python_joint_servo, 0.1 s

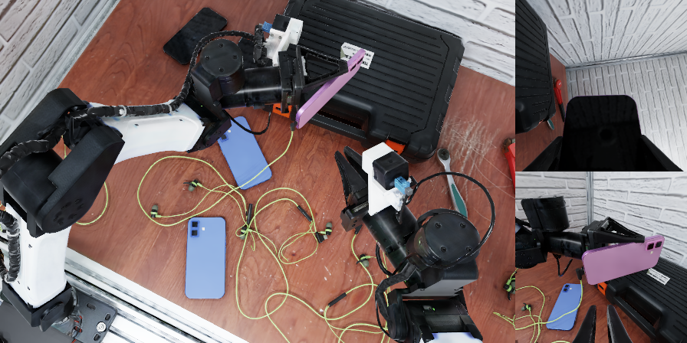R joints 26 89 45 35 -26 -7, 381 -40 217, 61 78 -15, 79 -61 4, 13. L joints -17 124 73 56 42 -86, 506 24 202, 51 -86 6, -13 0 99, 72. Camera 149 1 758, 28 12 -95, 42 -91 1
right.servo_j([0.457, 1.555, 0.777, 0.619, -0.456, -0.115])
right.gripper.move(0.013)
left.servo_j([-0.303, 2.161, 1.267, 0.976, 0.725, -1.504])
left.gripper.move(0.072)

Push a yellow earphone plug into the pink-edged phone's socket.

right.servo_j([0.512, 1.500, 0.837, 0.116, -0.226, 0.047])
right.gripper.move(0.021)
left.servo_j([-0.262, 2.091, 1.496, 0.401, 0.681, -1.072])
left.gripper.move(0.031)
